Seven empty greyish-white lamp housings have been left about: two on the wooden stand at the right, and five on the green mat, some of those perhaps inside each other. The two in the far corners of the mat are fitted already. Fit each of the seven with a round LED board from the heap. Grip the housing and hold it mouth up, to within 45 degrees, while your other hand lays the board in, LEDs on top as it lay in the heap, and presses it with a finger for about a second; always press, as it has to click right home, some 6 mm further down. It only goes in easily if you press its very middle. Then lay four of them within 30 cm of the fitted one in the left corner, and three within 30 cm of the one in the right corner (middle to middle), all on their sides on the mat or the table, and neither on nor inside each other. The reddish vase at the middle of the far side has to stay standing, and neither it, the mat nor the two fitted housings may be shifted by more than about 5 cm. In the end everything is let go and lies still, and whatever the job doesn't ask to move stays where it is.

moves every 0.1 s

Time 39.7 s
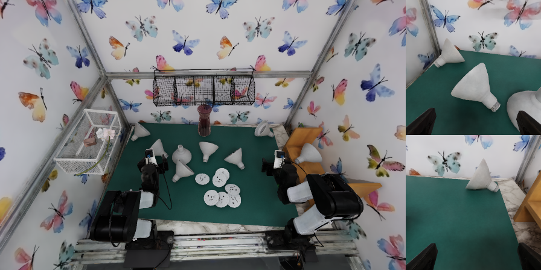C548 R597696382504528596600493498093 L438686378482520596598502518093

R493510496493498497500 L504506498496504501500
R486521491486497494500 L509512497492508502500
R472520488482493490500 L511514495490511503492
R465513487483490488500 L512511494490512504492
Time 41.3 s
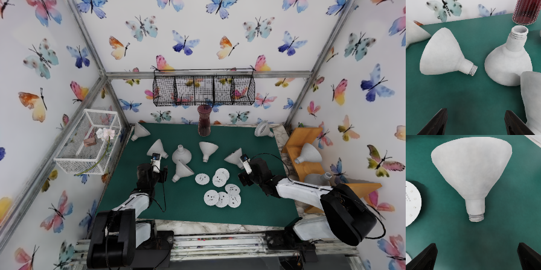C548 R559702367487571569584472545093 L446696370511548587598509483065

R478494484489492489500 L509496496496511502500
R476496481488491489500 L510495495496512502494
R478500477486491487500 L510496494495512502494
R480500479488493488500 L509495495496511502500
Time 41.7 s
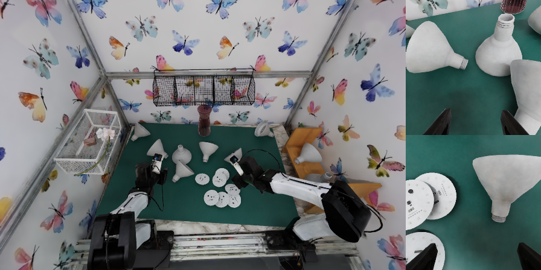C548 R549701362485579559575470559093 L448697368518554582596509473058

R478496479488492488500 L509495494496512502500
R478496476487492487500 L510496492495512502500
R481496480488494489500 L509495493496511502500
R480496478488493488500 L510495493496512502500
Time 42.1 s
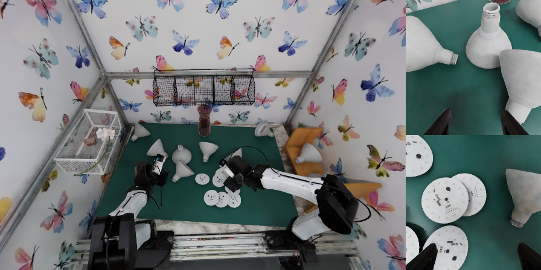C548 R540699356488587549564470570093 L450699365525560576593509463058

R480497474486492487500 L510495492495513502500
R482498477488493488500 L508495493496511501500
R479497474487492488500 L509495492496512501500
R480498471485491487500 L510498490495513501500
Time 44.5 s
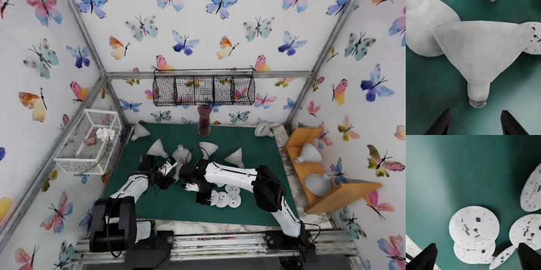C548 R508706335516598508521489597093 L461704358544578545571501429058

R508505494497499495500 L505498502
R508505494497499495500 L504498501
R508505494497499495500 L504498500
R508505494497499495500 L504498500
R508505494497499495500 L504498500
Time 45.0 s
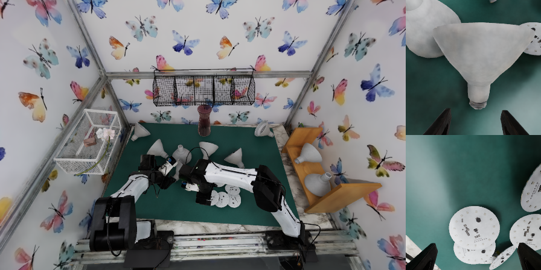C548 R508707335517598508521489597093 L461704358544578545571501429058

R508505494497499495500 L504498500
R507503495497499496500 L504498500
R505501496498499498500 L503498500
R503500498 L502499501
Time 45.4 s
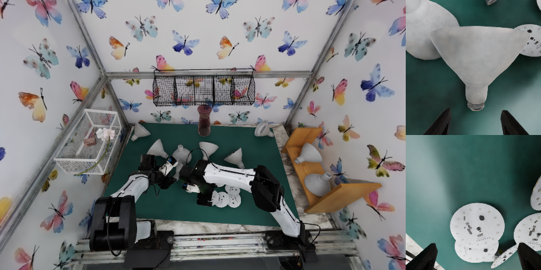C548 R510708334520598505520490598093 L462704358545577545570500428058

hold
R500498500
R499498501
R499498501
R499498501
R499498501
R499498501
R499498501
R499498501
R499498501
R499498501
R499498501
R499498501
R499498501
R499498500
R500503501 L502505502
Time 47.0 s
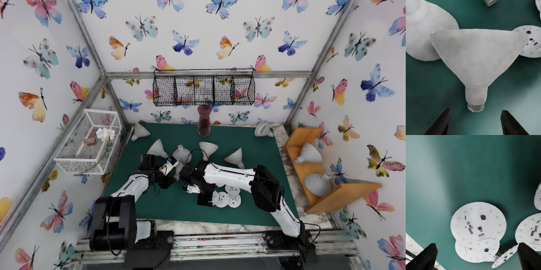C548 R510708334521598505519491598093 L462704358546577545570500428058

R502507502502500502500 L504510504
R503512503502500502500 L506517506
R504513504503499503500 L506520506499500500500
R499507505503499504500 L503517503
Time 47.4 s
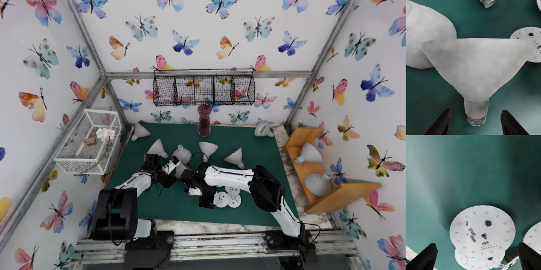C548 R512713333522598505518491598093 L465707361547576544567500426058

R497504505503500504500 L502518501
R496502506503500504500 L502517500
R498503506502500503500 L502518498498497501500
R500502505 L500518497498497501500
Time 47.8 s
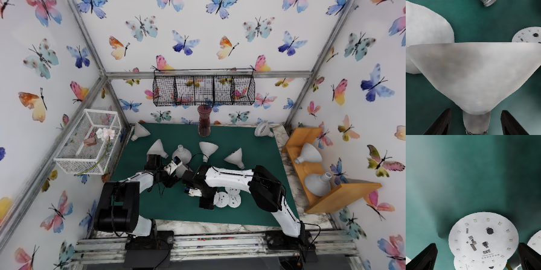C548 R512715333520598506518491598093 L466710363548576544567501426058

R500502505 L499516498498497501500
R501502505 L499516498498497501500
R501503504 L499516497498497501500
R501502504 L499514496498497502500
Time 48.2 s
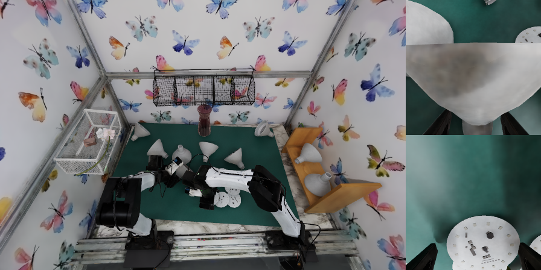C548 R512716333519598506518491598093 L467712364548576544567501426058

R501502504 L498513496498497502500
R501501504 L497511495497497502500
R501500504 L496511494497497501500
R500499504 L496510493497497501500
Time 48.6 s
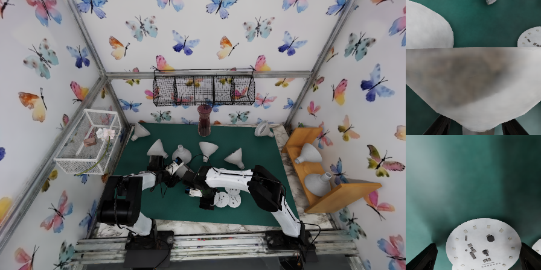C548 R512717333519598506518491598093 L468713365548575545567502426058

R501498504 L496509493497497501500
R501498504 L496510492497497501500
R501498504 L496510491496498501500
R501498503 L496508493497498501500
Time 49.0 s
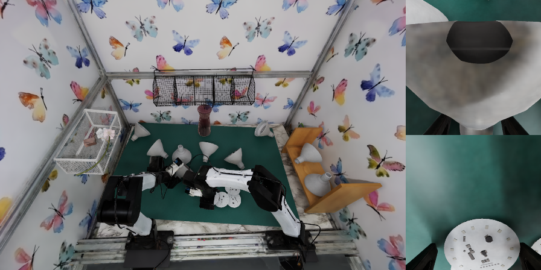C548 R512717334519598506518491598093 L467714364547576545568501427058

R500498502 L497505496
R500498501 L498503497
L499502498
hold
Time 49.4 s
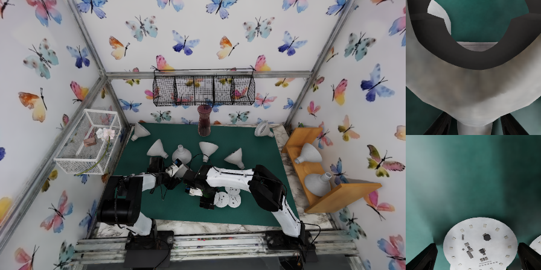C548 R512717334518598506519490598093 L467716363546577544569500427058

hold
hold
hold
R500500500501500500478 L500499500500500500460
R500501500500500500478 L500499500500500500460
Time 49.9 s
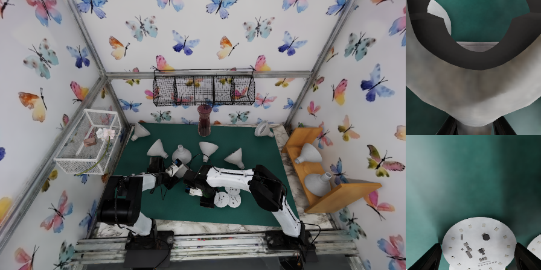C548 R512717334518598507519490598080 L467716363546577544569500427037

R500494499500500499488 L501493499499500500461
R500487497499499499493 L502487496498501499467
R500474496498498501493 L503475501503501497468
R498463496498496505493 L504463508508501495468
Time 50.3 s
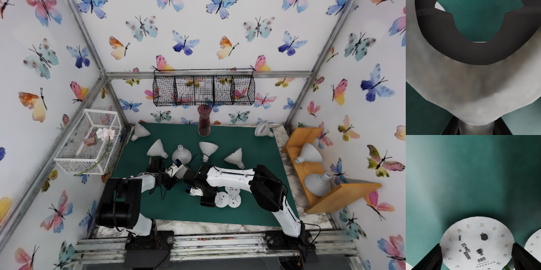C548 R513714334519598507518490598077 L467714361546578543569500428034

R502453495497495508490 L508460513513501493490
R507450494496494510490 L511462514515501491490
R510459494496495509504 L511469512513501491490
R514464494495495508500 L515473508514502490490
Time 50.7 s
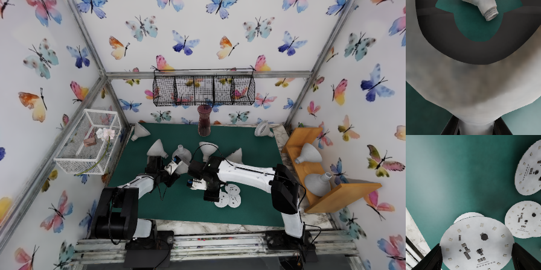C548 R514698334507599508514491599077 L468706364549570551570504428034

R515468493494494507490 L520476504514503490490
R515468493493494507490 L522474503515503490490
R514463494493494509504 L528471503517504490490
R513461494494493510500 L530468504519503489490
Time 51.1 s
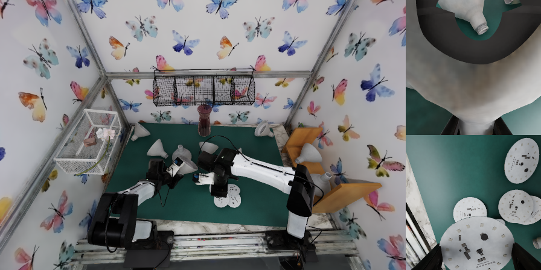C548 R519686335498600506511495599077 L474704362555562556569505427034

R511460495494493511490 L530468503519503489490
R508458496495493512490 L530467502519502490490
R506455498495493514504 L530464502520501490490
R505454499495493515500 L532463500521500489490
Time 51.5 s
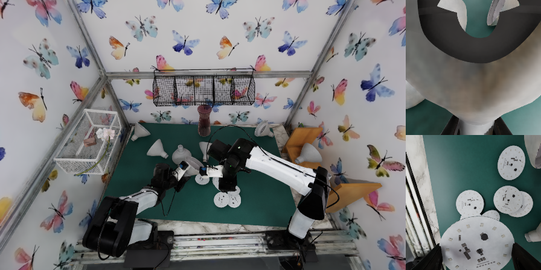C548 R524673335487599503507498600077 L484701358562551560565508425034

R504454500496493516490 L533462497521500488490
R503455500496493517490 L534460494521500487490
R501458500497493517504 L532458495520500487490
R499463500497493516500 L531454495520499486490
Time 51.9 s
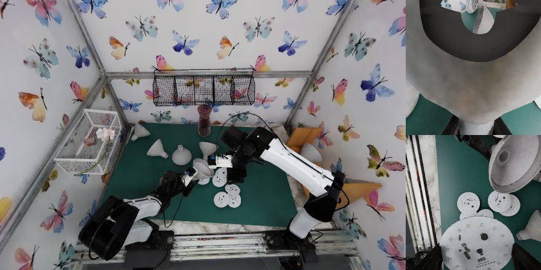C548 R527660338472596501503500600077 L495697353569539561562513423034

R496467501497492516490 L531452494520499486490
R494471501498493516490 L530454492519499486490
R492478502498493514504 L529456489517500486490
R490483501498494513500 L527460489514500487490
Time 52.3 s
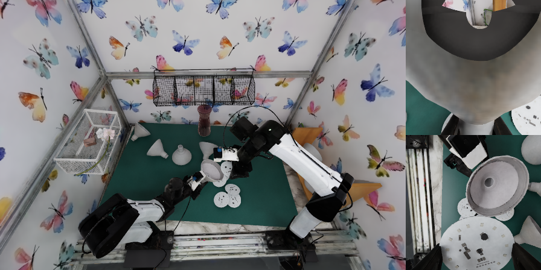C548 R529653340462592499500500600077 L506689347575525561559517421034

R488485502498494512490 L524464490512500488490
R488488503498495511490 L518468493510499489490
R487491503498496510504 L515472496509498490490
R486494503499496509500 L513474497508499491490
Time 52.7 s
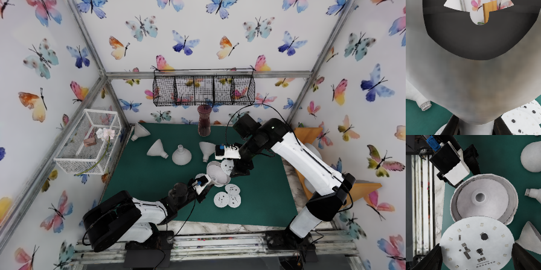C548 R528652340457590497497502600077 L513685342578518560557519420034

R486497503499497508490 L512475498507499492490
R487498504499497507490 L510475499506499492490
R488500504498498506504 L509475500506499492490
R489503502498498505500 L507476502505499493490
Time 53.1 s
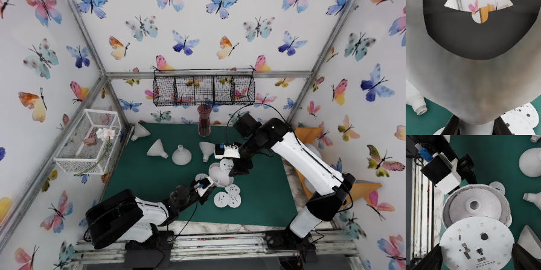C548 R527651341454589497495501600077 L515684340579516559556520420034

R489506500497498504490 L506477504505499493490
R489509499497498503490 L505478505505499493490
R489506498497498504504 L505478505505499493490
R489503499498498504500 L505478504505499493490
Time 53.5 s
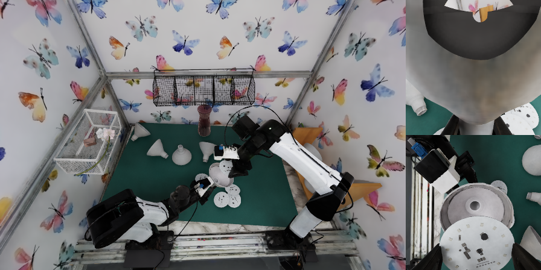C548 R527654341455589495495503600077 L515684340579515559556520420034

R490499500498499505490 L505478504505499493490
R490497500499499505490 L504480504504499494490
R490498499499499505504 L503485503503499496490
R490498499498499504500 L501492501
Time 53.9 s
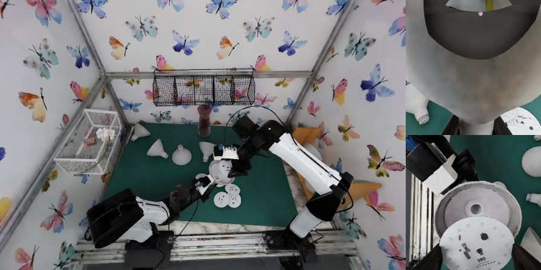C548 R526654341454589495495503600077 L517679341579509561558520421034

R492498499498499503490 L500497500
R494498499
R495499500499499502504
R496499501
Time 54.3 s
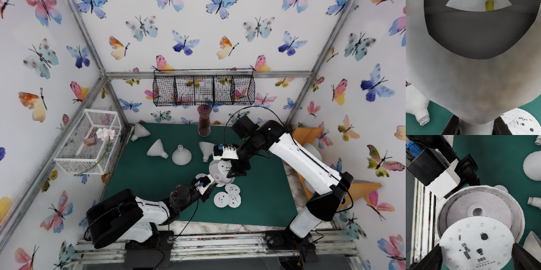C548 R525654340451587494494504600077 L517678341579508561559520422033

R497500501
R499500501500500500490
R499501502 L500502500
R499502501500500499504 L500502500
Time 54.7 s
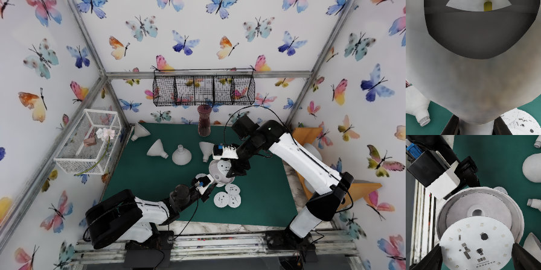C548 R524653341451587494494504600077 L517678341579508561559520422033

R500502501 L500502500
L500503500
R501501501500501499490 L500502500
L500502500
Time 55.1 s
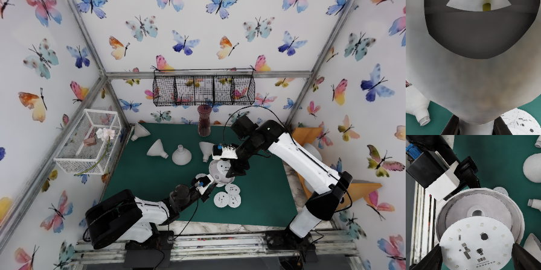C548 R524654341451587493494504600077 L516678341579508561559520422033

R501500501500501499504
hold
R501501500500501499490
R502501500
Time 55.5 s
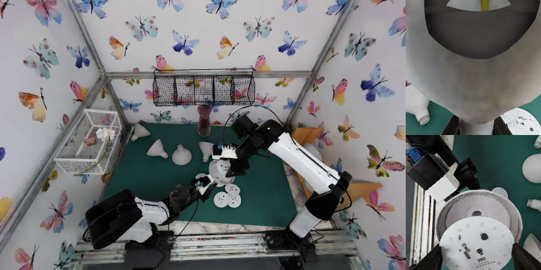C548 R524653341451587494494504600077 L516679341579509561559520421033

R502502500500500499504
R502501500
R502501499
R502501499500500499490
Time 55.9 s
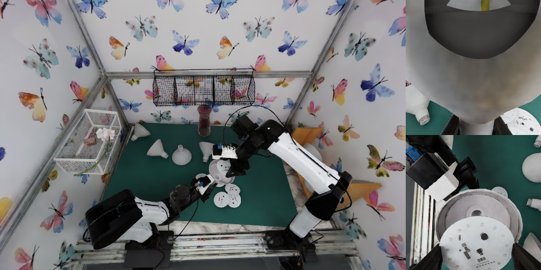C548 R524653341451587494494504600077 L516679341579509561559520421033

hold
R501501500500500500504
hold
R500500499500500500490
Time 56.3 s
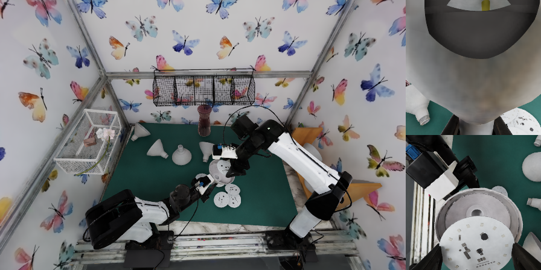C548 R524654341452587494494504600077 L516679341579509561559520421033

R497506500502500500490
R494511501503501501504
R491517501504501501500
R489515502506502503500
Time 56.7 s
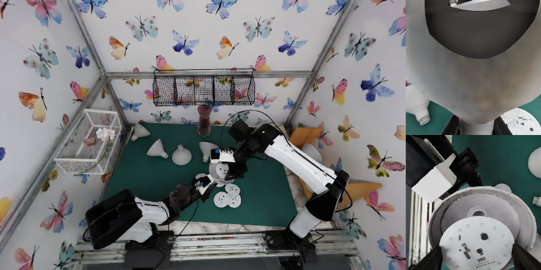C548 R523660340454589493494505600077 L516679341579509561559520421033

R489508504506502504490
R490503504506502505490
R491499505505502504504
R494498503504502504500
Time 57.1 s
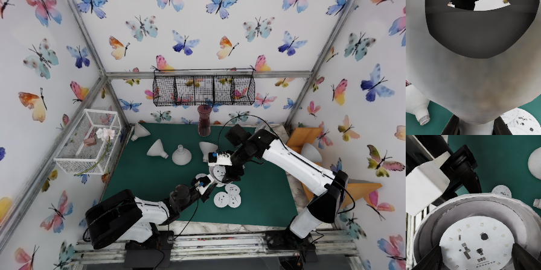C548 R521664340453588495495502600077 L516679341579509561559520421033

R496495502504501503500
R498495502503501503490
R498493501503501503490
R499493501502501503504
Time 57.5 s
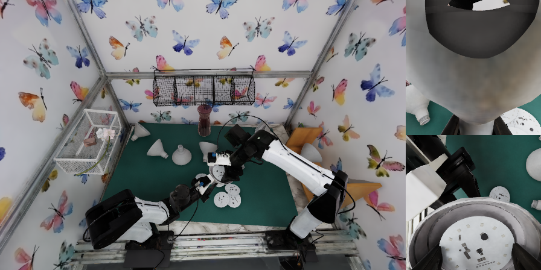C548 R520664341453588497495501600077 L516679341579509561559520421033

R499494500502501502514
R499494500502500502509
R500494500502500502505
R500496499
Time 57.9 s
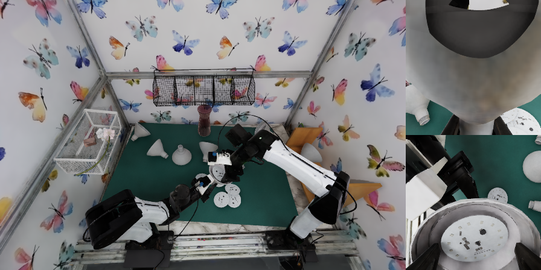C548 R520663341451587498496499600087 L517679341579509561558520421033

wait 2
R499502500
R501498500
R502494500
R504492500498500497500
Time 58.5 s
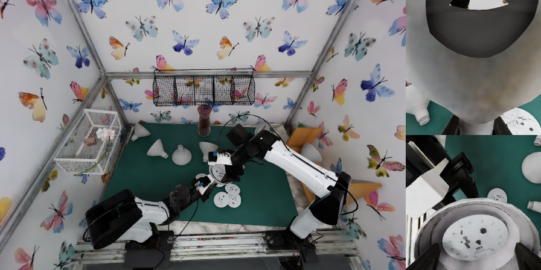C548 R521662341451587498496499600087 L517679341579509561558520421033

R504490500498499493500
R504491501497499490500
R505498501496498487500
R507506499495498488460
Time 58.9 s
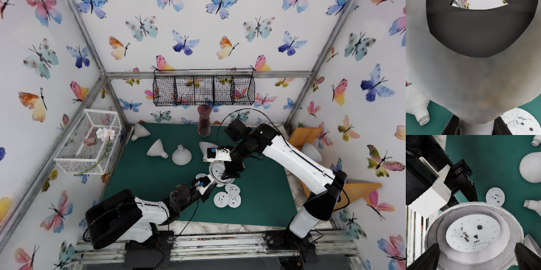C548 R520657342455589498495500600077 L517679341579509561558520421033

R508507498496499491460
R508507498497499494460
R505505499498498496460
R503504501499498497462
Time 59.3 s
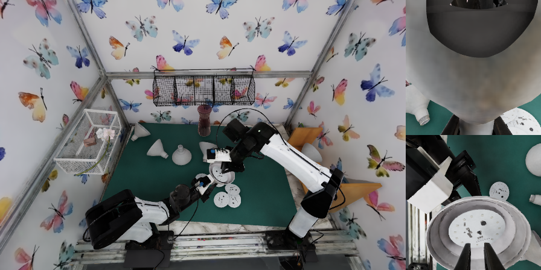C548 R522658341459591495495503600009 L517679341579509561558520421033

R502503501500498497483
R501503502
R500502502
R500501502
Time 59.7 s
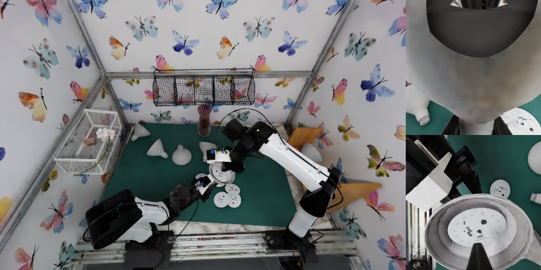C548 R522659341461592495494503600000 L517679341579509561558520421033

R499503501
R497506500
R497508500
R496511500
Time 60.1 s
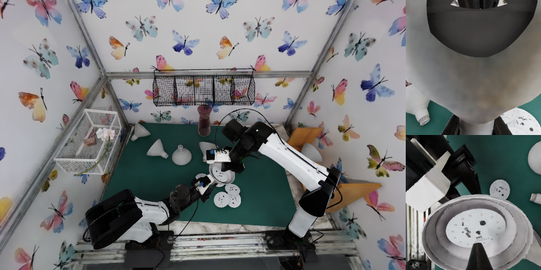C548 R522660341462592495494503600000 L517679341579509561558520421033

R495512499
R494511499
R495508499
R496505499
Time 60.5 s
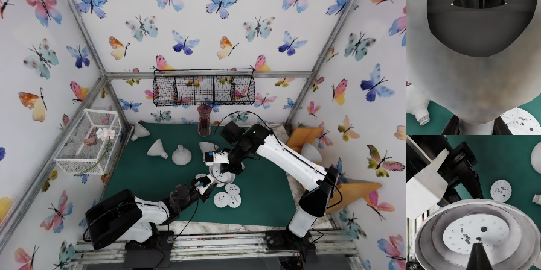C548 R521662341462592494493503600000 L517679341579509561558520421033

R497503499
R498503499
R499503499
R499503498
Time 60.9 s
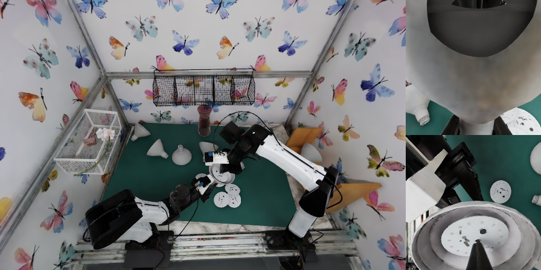C548 R521663341462592495493503600000 L517679341579509561558520421033

R499502498
hold
R500497500
R501497500
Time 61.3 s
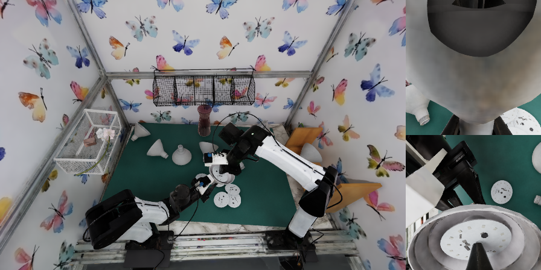C548 R520664341462592494493503600000 L517679341579509561558520421033

R501497499
R501497499
R501497499
R501498500
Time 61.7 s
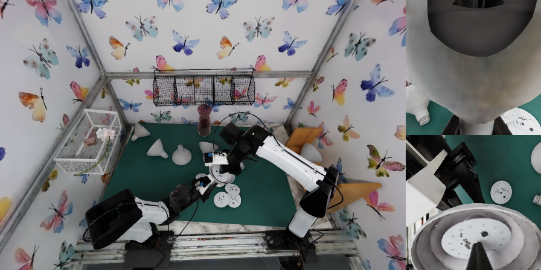C548 R520663341462592495494503600000 L517679341579509561558520421033

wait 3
R500501500
R499503500
R499504500
R498505500
R497505501
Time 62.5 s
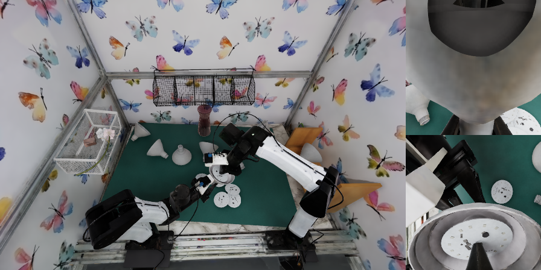C548 R520664341462592495494503600000 L517679341579509561558520421033

R496505501
R497506500 L501496500501501498490
R497507499499500500500 L502492500502501497490
R497508499 L504484499503502495490
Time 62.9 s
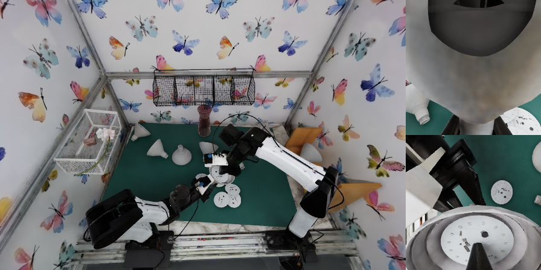C548 R520665341462592495494503600000 L517679341579509561558520421033

R497509498498500498500 L505476499505502492490
R498508498 L504475499505502492490
R498508498498500498500 L505472499506502491490
R498510498497499498500 L505467498507502489490
R498511498497499497500 L506464498508502488490
R498512497497499497500 L505461499508502487490
R498512497497499497500 L505459499509502487490
R498513497497499497500 L506457498509503486490
R498514497496499496500 L506454498510503485490
R498515497496499496500 L506451498511503484490
R498516497496499496500 L506449498511503484490
R498515497496499496500 L506449498511503484490
R498515497496499496500 L506449498511503484490
R498516497496499496500 L506449498511503484490
R498515497496499496500 L506449498511503484490
R498515497496499496500 L506450498511503484490
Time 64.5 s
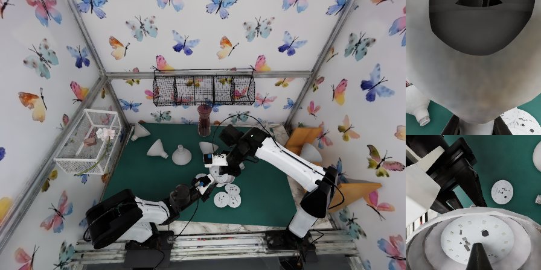C548 R520666341462592495494503600000 L517678341579508561559520422033

R498516497496499496500 L506451498511503484490
R497516497496499496500 L505452498510503484490
R497518497495499496500 L504454498510502485490
R496520497495499496500 L503456498510502485490
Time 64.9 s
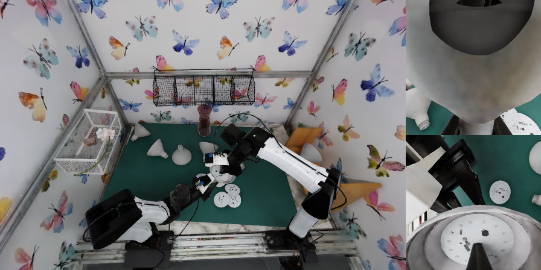C548 R520664341461592497494501600000 L517676342579506560558520421033

R496523497494499495500 L503459497509502486490
R495525497493499494500 L503462497509502487490
R495527497493499494500 L502464497508502487490
R495527497493499494500 L502464497508501488490
